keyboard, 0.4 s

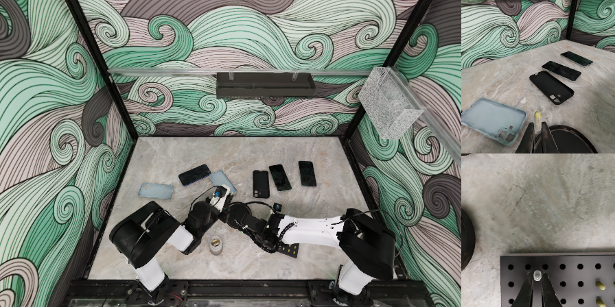R 148 873 332, 14 90 41, 93 2 -36, 10. L 0 793 446, 59 21 78, 79 1 -61, 10. Camera 908, 0 77 64, 100 0 0

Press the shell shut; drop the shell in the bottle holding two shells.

R> a17 r39 w1 i2 q15 j3 x3 L> x3
